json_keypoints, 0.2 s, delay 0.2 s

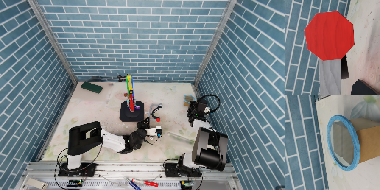R 387 -423 142, 85 -22 -48, -47 11 -88, 33. L 261 -107 140, 92 -38 -13, -23 -22 -95, 12. Camera -151 -63 861, 65 -1 -76, 0 -100 1
{"right": {"points": [285.1, -397.2, 199.4, 399.5, -426.0, 165.0, 374.8, -420.1, 118.6]}, "left": {"points": [151.5, -61.0, 155.8, 257.7, -110.0, 124.6, 264.9, -103.2, 154.8]}}

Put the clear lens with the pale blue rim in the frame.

{"right": {"points": [304.3, -398.4, 165.3, 423.9, -425.8, 157.0, 408.9, -422.6, 105.3]}, "left": {"points": [151.5, -60.9, 155.8, 259.0, -108.8, 130.2, 263.6, -104.4, 149.2]}}
